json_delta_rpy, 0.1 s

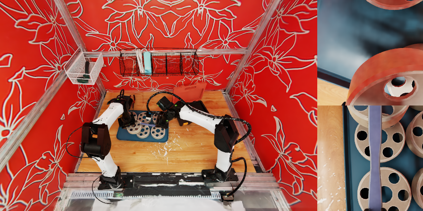R 287 48 143, 9 51 -86, 98 -18 -1, 12. L 312 239 99, 0 0 -100, 33 -94 0, 41. Camera -143 45 865, 64 -2 -77, -5 -100 -2

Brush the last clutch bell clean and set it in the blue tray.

{"right": {"position": {"x": 7.4, "y": 4.5, "z": -1.2}, "rotation": {"roll": 2.5, "pitch": -0.4, "yaw": -0.2}, "grip": 0.00}, "left": {"rotation": {"roll": -0.3, "pitch": -0.1, "yaw": 2.6}, "grip": 0.22}}
